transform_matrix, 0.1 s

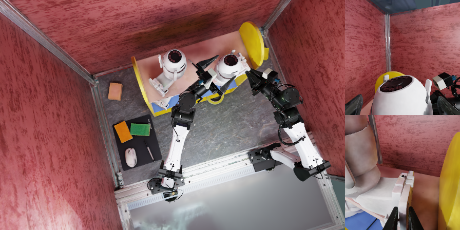R 398 -189 448, 90 45 -1, 45 -90 1, 11. L 407 -50 572, 34 -90 28, -94 -35 1, 91. Camera 186 209 1328, 14 -4 -99, -29 -96 0
right matrix: 0.006 0.445 0.895 0.398 0.011 -0.895 0.445 -0.189 1.000 0.008 -0.011 0.448; gripper: 0.011
left matrix: -0.091 -0.937 0.337 0.407 0.265 -0.349 -0.899 -0.050 0.960 0.008 0.280 0.572; gripper: 0.091

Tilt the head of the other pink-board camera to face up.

right gripper: 0.000
left matrix: -0.086 -0.933 0.348 0.408 0.251 -0.359 -0.899 -0.055 0.964 0.010 0.265 0.568
